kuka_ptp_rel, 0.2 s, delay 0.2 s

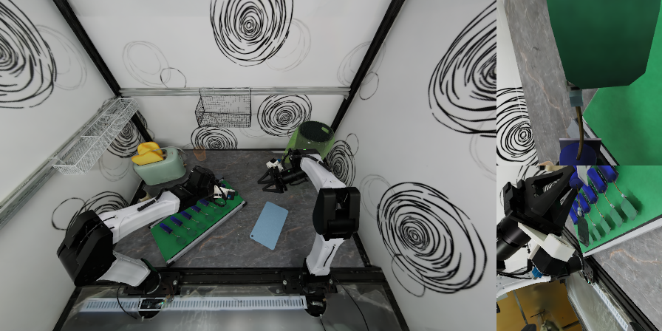R joints 2 109 92 -85 -65 -8, 318 -136 225, -13 90 -41, -4 -42 -91, 57. L joints -35 90 58 -11 -3 77, 366 62 147, 63 -36 -69, -67 20 -72, 19. Camera -55 -71 801, 64 0 -77, 0 -100 0

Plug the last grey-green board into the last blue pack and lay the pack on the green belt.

R: PTP_REL {A1 -0.08, A2 -0.04, A3 0.02, A4 -0.16, A5 0.02, A6 -0.17}
R: GRIP(58.8)
L: PTP_REL {A1 -0.29, A2 6.82, A3 9.81, A4 -10.77, A5 -1.87, A6 1.26}
L: GRIP(0.0)
